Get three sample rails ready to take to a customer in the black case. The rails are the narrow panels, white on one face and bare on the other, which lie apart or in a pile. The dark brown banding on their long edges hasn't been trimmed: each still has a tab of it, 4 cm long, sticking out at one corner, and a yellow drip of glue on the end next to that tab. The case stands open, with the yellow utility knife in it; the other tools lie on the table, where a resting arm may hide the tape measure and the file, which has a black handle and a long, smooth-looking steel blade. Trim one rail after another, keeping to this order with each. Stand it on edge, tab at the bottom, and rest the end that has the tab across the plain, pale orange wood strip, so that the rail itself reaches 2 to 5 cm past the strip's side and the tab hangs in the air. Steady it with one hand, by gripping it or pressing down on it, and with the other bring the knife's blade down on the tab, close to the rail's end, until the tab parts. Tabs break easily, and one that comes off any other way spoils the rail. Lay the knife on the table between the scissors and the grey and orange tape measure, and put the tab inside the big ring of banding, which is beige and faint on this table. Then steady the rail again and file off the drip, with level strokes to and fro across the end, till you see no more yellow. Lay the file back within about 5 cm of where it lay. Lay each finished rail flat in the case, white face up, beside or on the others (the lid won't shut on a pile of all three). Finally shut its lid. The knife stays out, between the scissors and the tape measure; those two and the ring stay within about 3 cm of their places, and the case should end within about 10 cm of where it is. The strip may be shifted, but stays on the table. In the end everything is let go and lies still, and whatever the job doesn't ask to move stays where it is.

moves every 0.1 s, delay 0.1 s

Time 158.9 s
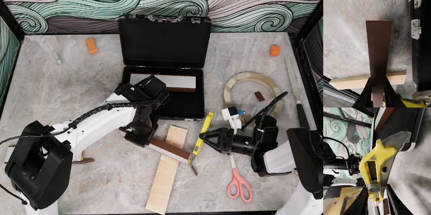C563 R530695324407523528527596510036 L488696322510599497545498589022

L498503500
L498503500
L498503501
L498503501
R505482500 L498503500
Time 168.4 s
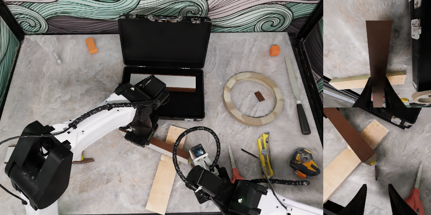C563 R526698295482585550591496540044 L488696322510599497545498589022

R491487506503501506500 L498503501
R493491504502501504500 L498503500
R495494503 L498503501
R497496502 L498503500
R499498501 L498503500
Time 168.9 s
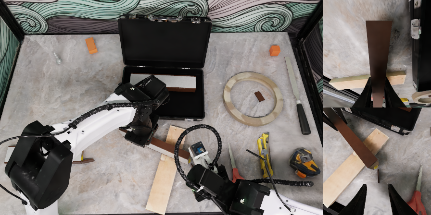C563 R524695297478582553592500539044 L488696322510599497545498589022

L498503501
L498503500
L498503500
R500510503500498499500 L498503500
R500518506500496499500 L498503500
R501522505500496499500 L498503501
R503526502499495499500 L498503500
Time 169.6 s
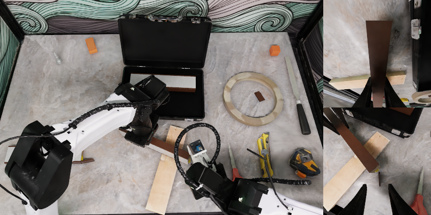C563 R523696299477581554592500539044 L488696322510599497545498589022

R501524500499495499500 L498503500
R499521500498495500500 L498503501
R499519499498495500500 L498503501
R500517497498496500500 L498503500
R501517495498496499500 L498503500
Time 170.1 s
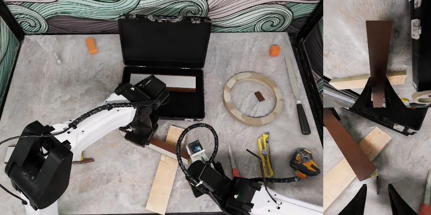C563 R523702301476581554591499542044 L488696322510599497545498589022

R503518495498497499500 L498503500
R503519494498497499500 L498503500
R504517494497497499500 L498503501
R503514494497497499500 L498503501
R503511494498498499500 L498503501
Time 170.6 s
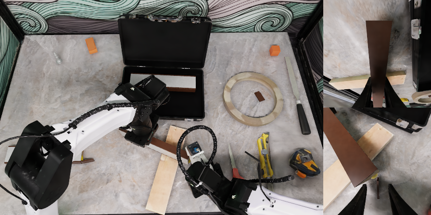C563 R523705301475580554591500542044 L488696322510599497545498589022

R504511494498498498500 L498503500
R505511493497498498500 L498503500
R507511494497498497500 L498503500
R505509494497498498500 L498503500
R502506496 L498503500
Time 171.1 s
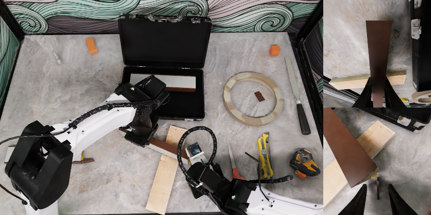C563 R523707300475581553590499543044 L488696322510599497545498589022

R501503498 L498503500
L498503500
L498503501
L498503501
R500500500500500500460 L498503500
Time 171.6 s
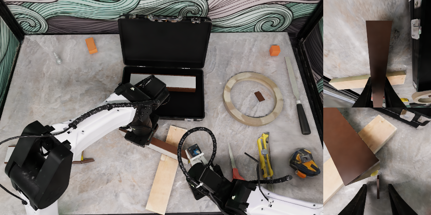C563 R524707299475582551590500544044 L488696322510599497545498589022

R500500500500500500460 L498503500
R503484499500500500478 L498503500
R507468497 L498503500
R509456498 L498503501
R509451501 L498503500
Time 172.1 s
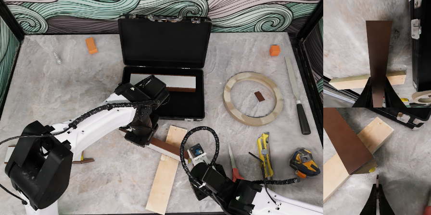C563 R525700299473581553590501544003 L488696322510599497545498589022

R516465506498501499497 L498503500
R523478509496500498497 L498503500
R526490516496500499497 L498503500
R524493522497498501497 L498503500
R520493527498497503497 L498503500
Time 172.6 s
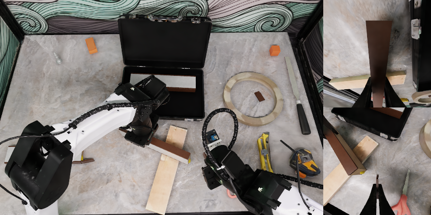C563 R535692306476582552593503538003 L488696322510599497545498589022

R517492529499495505497 L498503500
R513491531499494506497 L498503500
R510488534501493508497 L498503500
R509486536502493508497 L498503500
R510486537503493508497 L498503500
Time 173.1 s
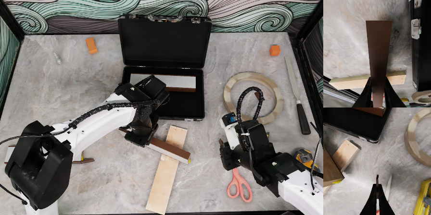C563 R546694316476584548594507534003 L488696322510599497545498589022

R511486537503494508497 L498503500
R512486538503494508497 L498503500
R512487538503495508497 L498503501
R513487538503495508497 L498503500
R514488538503495508497 L498503500
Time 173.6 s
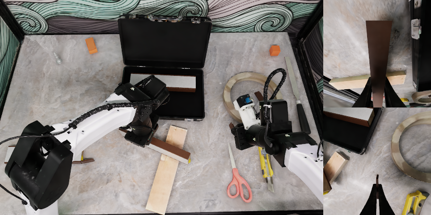C563 R556694330470583547593515533003 L488696322510599497545498589022

R515488537503496508497 L498503501
R515489537502496507497 L498503500
R516490535501496507497 L498503500
R516491534500497507497 L498503500
R517493532499497508497 L498503500
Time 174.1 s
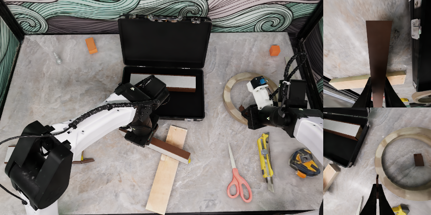C563 R567693344466581547593521532003 L488696322510599497545498589022

R517494531499497508497 L498503500
R517494531498497508497 L498503500
R516495529498498508497 L498503501
R515496528498498508497 L498503501
R510506521498498507497 L498503500
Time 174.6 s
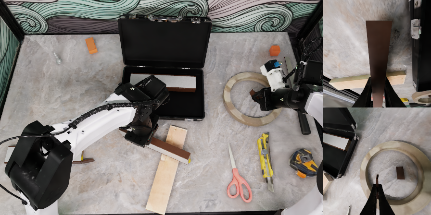C563 R578692360461579547591527530003 L488696322510599497545498589022

R505514515498498506497 L498503500
R499512506498497505497 L498503500
R496512504499497504497 L498503500
R496508505502498503497 L498503500
R496509506502498503497 L498503500
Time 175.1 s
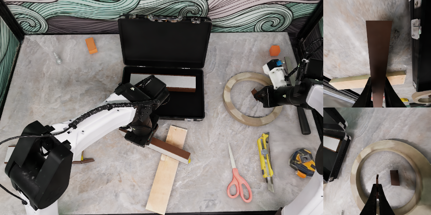C563 R581699362458580544590531529003 L488696322510599497545498589022

R496511504502498503497 L498503500
R495510501500498503497 L498503500
R495510499500498503497 L498503500
R495508500500499503497 L498503500
R495510499500499503497 L498503501
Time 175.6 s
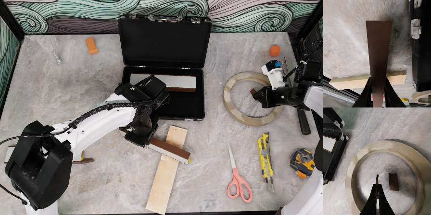C563 R581702364459579546590530530003 L488696322510599497545498589022

R495511499499499503497 L498503500
R495512499499499503497 L498503500
R495509499499499503497 L498503500
R495507498499499503497 L498503500
R495504498499499503497 L498503500
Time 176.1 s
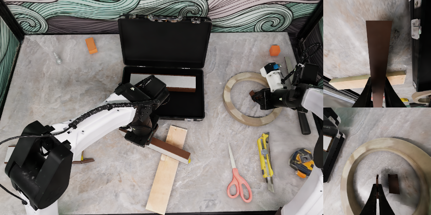C563 R581705364459579546590530530003 L488696322510599497545498589022

R495503498499499503497 L498503500
R494503498499499504497 L498503500
R494503498498499504497 L498503501
R495503498498499503497 L498503500
R496501498 L498503500
